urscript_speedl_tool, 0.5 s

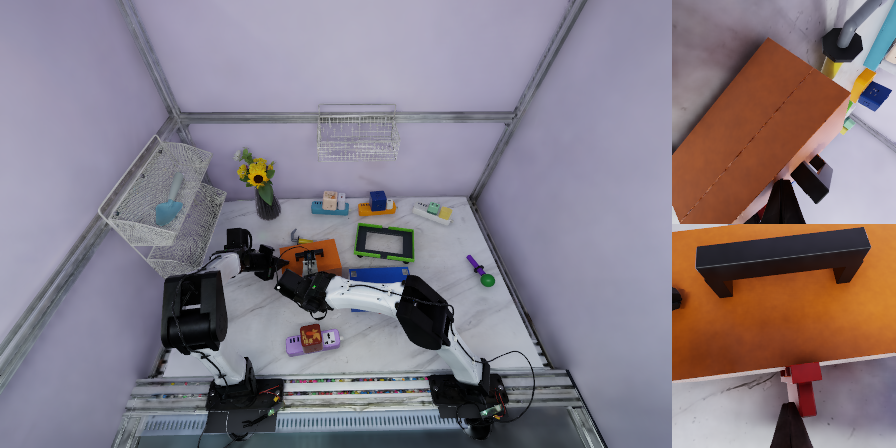R -78 805 425, -8 74 66, 99 1 11, 0. L -172 792 495, 66 63 40, 21 -67 71, 0. Camera 874, 0 77 64, 100 0 0

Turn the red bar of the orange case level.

speedl(in_tool([0.000, -0.014, -0.027, 0.04, 0.03, 0.09]), a=5) # right
rq_move(255) # right
speedl(in_tool([-0.017, 0.036, -0.023, -0.08, -0.04, 0.06]), a=5) # left
rq_move(255) # left
